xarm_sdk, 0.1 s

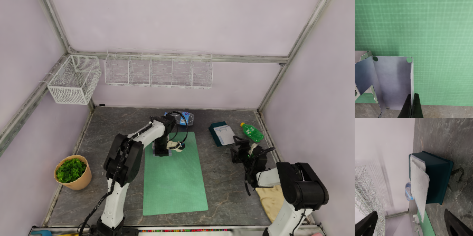R 455 -224 91, 90 34 -26, -25 -9 -97, 92. L 369 158 61, -1 1 -100, -99 -16 1, 1. Camera -95 85 881, 66 1 -75, 7 -100 6
right.set_servo_cartesian([454.9, -223.8, 91.2, -105.2, 0.1, -69.3])
right.set_gripper_position(845)
left.set_servo_cartesian([369.5, 158.3, 60.6, 179.5, 0.6, -80.8])
left.set_gripper_position(8)

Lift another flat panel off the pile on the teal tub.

right.set_servo_cartesian([463.4, -218.7, 89.2, -105.1, 0.1, -69.9])
right.set_gripper_position(846)
left.set_servo_cartesian([373.5, 160.8, 52.8, 179.3, 0.8, -80.5])
left.set_gripper_position(0)
